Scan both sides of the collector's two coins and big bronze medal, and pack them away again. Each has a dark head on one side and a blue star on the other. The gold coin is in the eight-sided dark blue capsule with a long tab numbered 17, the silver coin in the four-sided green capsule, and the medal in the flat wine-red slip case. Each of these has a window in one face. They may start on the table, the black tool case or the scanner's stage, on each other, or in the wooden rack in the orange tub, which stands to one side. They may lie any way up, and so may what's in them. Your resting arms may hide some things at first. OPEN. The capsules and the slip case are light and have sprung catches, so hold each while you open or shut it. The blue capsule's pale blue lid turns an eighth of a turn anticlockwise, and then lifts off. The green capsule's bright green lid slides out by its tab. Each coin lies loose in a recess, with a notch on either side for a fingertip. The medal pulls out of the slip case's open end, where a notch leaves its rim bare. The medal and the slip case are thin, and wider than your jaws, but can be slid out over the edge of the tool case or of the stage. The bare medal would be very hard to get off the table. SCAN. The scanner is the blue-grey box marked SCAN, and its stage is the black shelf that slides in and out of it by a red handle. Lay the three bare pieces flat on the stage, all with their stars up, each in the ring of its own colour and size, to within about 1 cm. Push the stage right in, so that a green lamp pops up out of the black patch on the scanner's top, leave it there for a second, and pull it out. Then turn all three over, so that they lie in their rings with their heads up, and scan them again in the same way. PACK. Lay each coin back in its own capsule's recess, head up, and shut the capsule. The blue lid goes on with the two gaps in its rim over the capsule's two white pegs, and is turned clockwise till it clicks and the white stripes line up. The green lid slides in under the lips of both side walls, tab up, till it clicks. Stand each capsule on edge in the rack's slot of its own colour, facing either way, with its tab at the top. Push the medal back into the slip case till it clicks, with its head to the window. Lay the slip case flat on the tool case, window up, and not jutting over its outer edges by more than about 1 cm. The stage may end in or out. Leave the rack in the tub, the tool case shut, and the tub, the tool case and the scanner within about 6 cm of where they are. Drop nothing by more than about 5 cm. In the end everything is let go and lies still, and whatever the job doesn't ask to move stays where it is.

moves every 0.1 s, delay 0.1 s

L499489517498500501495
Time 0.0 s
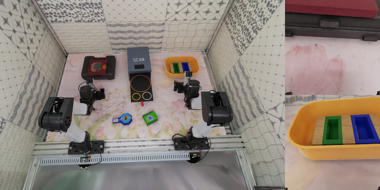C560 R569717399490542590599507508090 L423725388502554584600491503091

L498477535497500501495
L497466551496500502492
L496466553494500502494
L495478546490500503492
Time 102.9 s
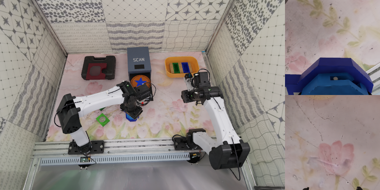C560 R565694358489589545597500524046 L488702334501600501570500429063

L511484497500531501490
L511486497500531501490
L511489498500531501490
L513491498500531501490
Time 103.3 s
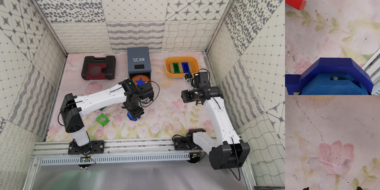C560 R565694358489589545597500524046 L491698333501600501550501414063

L514493498500531501490
L514495498500531500490
L513497499500530500490
L513498499500530500490
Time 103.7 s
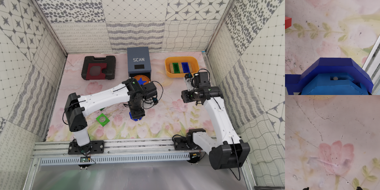C560 R565694358489589545597500524046 L494697333500600501524501403063

L515501499500531500490
L516502499500531499490
L516505499501531499490
L516506500501531498490
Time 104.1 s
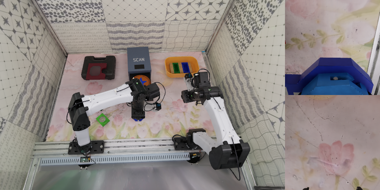C560 R565694358489589545597500524046 L496699331498600500493500400063

L518508500501531498490
L519511501501531497490
L520514501501531497490
L520516501501531497490
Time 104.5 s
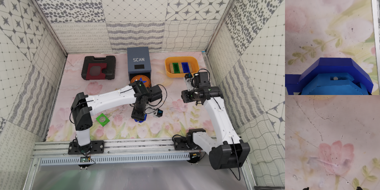C560 R565694358489589545597500524046 L499702331498600500469500405063

L519519500501531498490
L517521499501531499490
L517522499500531499490
L517521500500531499490
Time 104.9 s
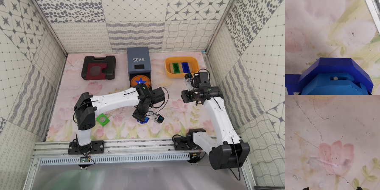C560 R565694358489589545597500524046 L503707331499600501444500417063

L517521500500531499490
L517521499500531499490
L517522498500531499490
L516522498500531499490
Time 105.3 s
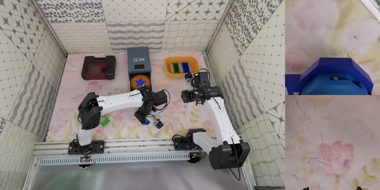C560 R565694358489589545597500524046 L506712331499600501423500436063

L516522498500531499490
L516522498500531499490
L515522498500531499490
L514522498500529499490
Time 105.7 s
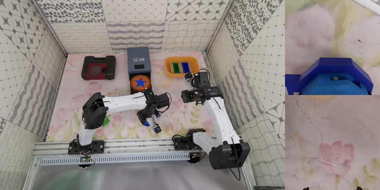C560 R565694358489589545597500524046 L510719330499600501407500463063

L510517498500522499490
L508515499500514499490
L506514499500509499490
L506515499500505499490
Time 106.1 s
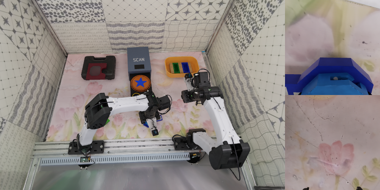C560 R565694358489589545597500524046 L511722330500600502403501475063

L505516499499504500490
L505516499
L505515499
L504514498
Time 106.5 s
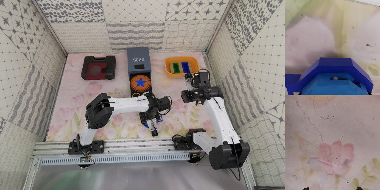C560 R565694358489589545597500524046 L511725330500600502403500477063

L504510498
L504508498
L504506498
L503506498
